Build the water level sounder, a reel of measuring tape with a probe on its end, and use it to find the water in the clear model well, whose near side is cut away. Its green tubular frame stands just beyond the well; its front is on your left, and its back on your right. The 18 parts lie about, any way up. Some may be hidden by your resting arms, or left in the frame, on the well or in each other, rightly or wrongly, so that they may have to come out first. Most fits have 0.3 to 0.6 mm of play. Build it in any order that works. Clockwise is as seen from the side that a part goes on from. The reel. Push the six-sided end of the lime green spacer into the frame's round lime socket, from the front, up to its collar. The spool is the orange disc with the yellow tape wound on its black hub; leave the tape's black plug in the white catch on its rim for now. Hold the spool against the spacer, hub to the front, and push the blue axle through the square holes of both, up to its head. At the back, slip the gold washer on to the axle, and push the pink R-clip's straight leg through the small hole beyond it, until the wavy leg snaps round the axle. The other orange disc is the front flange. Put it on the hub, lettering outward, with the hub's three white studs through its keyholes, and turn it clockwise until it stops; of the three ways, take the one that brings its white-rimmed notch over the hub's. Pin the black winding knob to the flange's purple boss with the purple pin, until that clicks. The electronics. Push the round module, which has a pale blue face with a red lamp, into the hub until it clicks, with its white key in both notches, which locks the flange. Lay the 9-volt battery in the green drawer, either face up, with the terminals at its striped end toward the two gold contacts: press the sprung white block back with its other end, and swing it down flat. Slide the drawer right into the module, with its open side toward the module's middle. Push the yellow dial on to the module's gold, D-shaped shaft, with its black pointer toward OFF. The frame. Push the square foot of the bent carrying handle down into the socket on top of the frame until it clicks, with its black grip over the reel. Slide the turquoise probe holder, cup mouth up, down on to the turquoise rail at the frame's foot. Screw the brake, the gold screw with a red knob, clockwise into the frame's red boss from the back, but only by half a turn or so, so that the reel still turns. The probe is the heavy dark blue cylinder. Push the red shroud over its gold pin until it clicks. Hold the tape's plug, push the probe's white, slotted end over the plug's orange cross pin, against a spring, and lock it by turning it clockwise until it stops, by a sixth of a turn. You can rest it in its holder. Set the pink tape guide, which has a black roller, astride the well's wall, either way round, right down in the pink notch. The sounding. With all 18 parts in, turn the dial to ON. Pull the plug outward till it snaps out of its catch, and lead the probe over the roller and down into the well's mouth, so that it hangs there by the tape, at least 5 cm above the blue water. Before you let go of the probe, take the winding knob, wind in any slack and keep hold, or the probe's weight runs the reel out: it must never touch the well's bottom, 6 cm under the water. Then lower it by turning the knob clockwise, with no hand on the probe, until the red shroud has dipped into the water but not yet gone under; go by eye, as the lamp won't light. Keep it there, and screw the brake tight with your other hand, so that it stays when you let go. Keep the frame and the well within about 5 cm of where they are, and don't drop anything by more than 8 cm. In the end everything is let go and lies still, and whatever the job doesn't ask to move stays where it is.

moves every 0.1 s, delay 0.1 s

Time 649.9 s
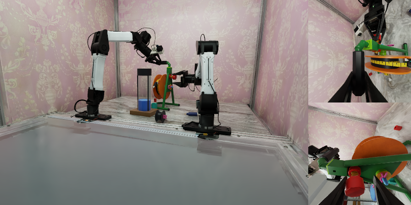C511 R530519554412501548513597521056 L511493566576560525465570438024

R503488495560503466500
R502489495544502475500
R501488496529501484500
R500486496517501492500
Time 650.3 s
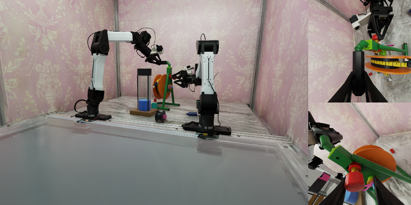C511 R531519554414502550537570561056 L511493566576560525465570438024

R500485496510500496500
R500486495507500498500
R499486495505500498500
R499488496504500499500
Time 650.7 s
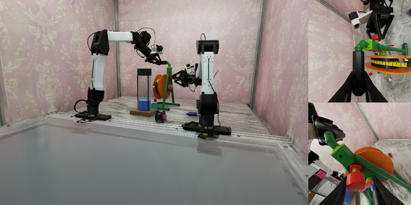C511 R531518554414501551541561567056 L511493566576560525465570438024

R499493498
hold
R500503500
R500503500
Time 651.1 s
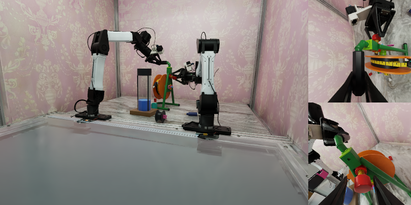C511 R531515553414500551541558570056 L511493566576560525465570438024

R500503500
R500502500
R500502501
R500502500
R500502501
R500502500
hold
R501504501502501503500
R503506501506501506500
R503506501507501505500
R503503502505501503500
R502495500505501501500
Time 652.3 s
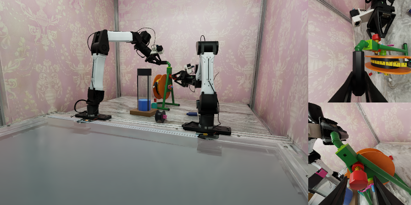C511 R531518553414496551539560570056 L511493566576560525465570438024

R502492501505501501500
R502495501504501500500
R502497502503501500500
R501499502
